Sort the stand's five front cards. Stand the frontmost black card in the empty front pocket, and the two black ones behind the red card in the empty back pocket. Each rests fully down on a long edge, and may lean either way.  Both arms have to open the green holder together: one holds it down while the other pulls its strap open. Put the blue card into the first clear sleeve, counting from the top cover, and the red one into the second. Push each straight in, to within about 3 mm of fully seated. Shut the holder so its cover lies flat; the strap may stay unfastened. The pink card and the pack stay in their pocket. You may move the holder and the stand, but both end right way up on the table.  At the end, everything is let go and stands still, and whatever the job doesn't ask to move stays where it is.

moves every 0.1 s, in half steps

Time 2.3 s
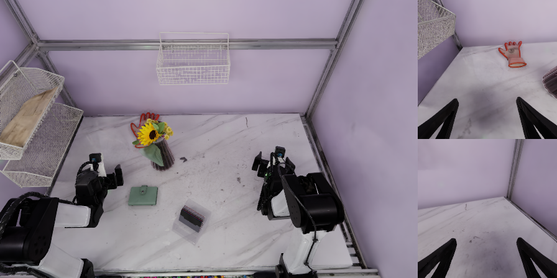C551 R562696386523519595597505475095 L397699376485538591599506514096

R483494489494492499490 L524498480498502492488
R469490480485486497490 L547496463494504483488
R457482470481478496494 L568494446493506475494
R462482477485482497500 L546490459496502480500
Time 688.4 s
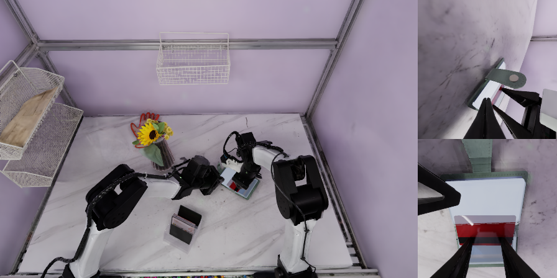C551 R530719368486599509562501579044 L511718372567562541550422537000

R486500511 L505504493
R486500511 L505504493
R486500511 L505504493
R486500511 L505504493
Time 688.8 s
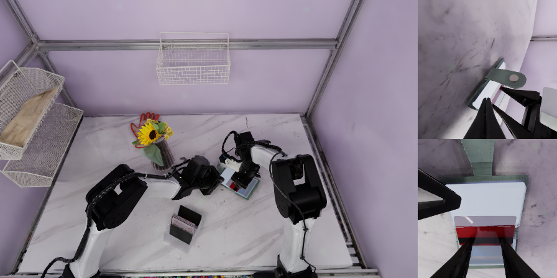C551 R529720368487599509561501579044 L511718372567562541550422537000

R486500511 L505504493
R488500511 L505504493
R488500511 L505504493
R488500509 L505504493
R488500509 L505504493
R488500509 L505504493
R488500509 L505504493
R488500509 L505504493
R490500508 L505504493
R490500508 L505504493
R490500508 L505504493
R490500508 L505504493
R488500511 L505504493
R486500513501496504500 L505504493
R485500514501494504500 L505504493
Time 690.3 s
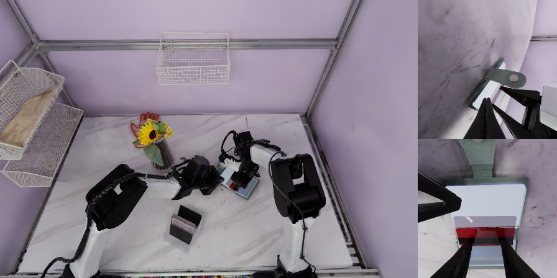C551 R529720369487599508561501579044 L511718372567562541550422537000

R485500516501494504500 L505504493
R483500516503494503500 L505504493
R481500516503494503500 L505504493
R480498519503494505500 L505504493
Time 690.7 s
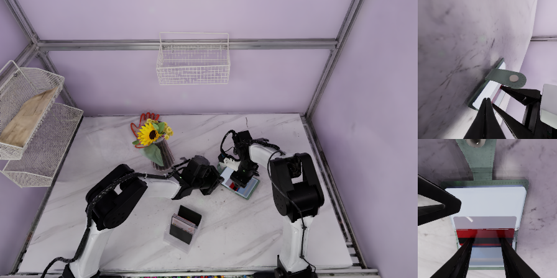C551 R528720369487599508560501580044 L511718372567562541550422537000

R478498519503494505500 L505504493
R477498517503496505500 L505504493
R477498517503496505500 L505504493
R476498520503496505500 L505504493
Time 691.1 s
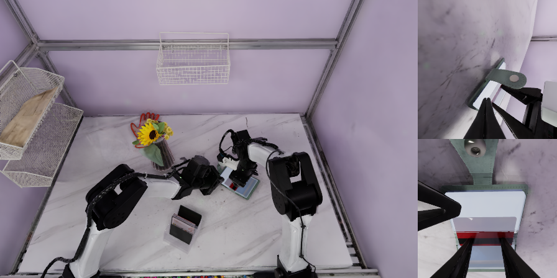C551 R527720370488599507560502580044 L511718372567562540550422537000

R474498520503496505500 L505504493
R474498520506496507500 L505504493
R474498520506496507500 L505504493
R474498520506496509500 L505504493
